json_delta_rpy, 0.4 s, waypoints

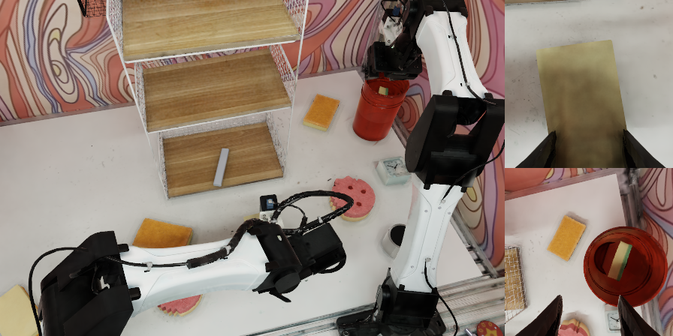R 479 -439 217, 44 0 -90, -19 -98 -10, 52. L 172 -109 83, 55 -7 -83, -10 -99 2, 60. Camera -123 -9 789, 58 -12 -81, -22 -98 -1

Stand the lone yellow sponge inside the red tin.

{"right": {"position": {"x": -50.2, "y": 50.7, "z": 38.9}, "rotation": {"roll": 8.3, "pitch": 0.4, "yaw": 7.9}, "grip": 0.60}, "left": {"position": {"x": 2.5, "y": -3.0, "z": 46.2}, "rotation": {"roll": -7.5, "pitch": -7.1, "yaw": -9.8}, "grip": 0.21}}
